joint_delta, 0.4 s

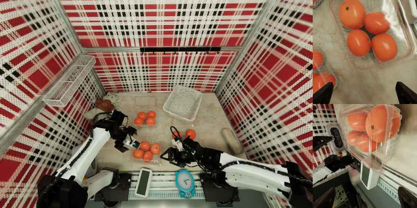R joints 61 60 26 -5 -22 78, 90 -6 129, 2 81 -58, -9 -58 -81, 94. L joints -11 69 53 -67 20 109, 191 208 140, 4 -37 -93, -85 47 -23, 94. Camera -51 54 796, 64 0 -77, -1 -100 0

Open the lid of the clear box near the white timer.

R505503517540524506500 L513488477463512529500
